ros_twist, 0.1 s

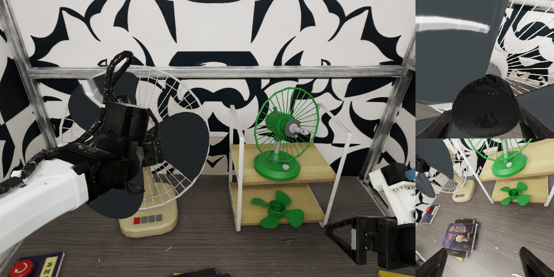R 266 -240 292, 71 48 -51, 33 -87 -36, 90. L 479 174 324, 90 15 -41, 20 -98 7, 78. Camera -52 6 671, 85 0 -52, 0 -100 0

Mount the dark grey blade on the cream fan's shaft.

right_twist: {linear: {x: 0.000, y: 0.000, z: 0.000}, angular: {x: 0.00, y: 0.00, z: 0.00}}
right_gripper: {position: 0.090}
left_twist: {linear: {x: 0.015, y: 0.004, z: -0.004}, angular: {x: 0.00, y: 0.00, z: 0.00}}
left_gripper: {position: 0.066}
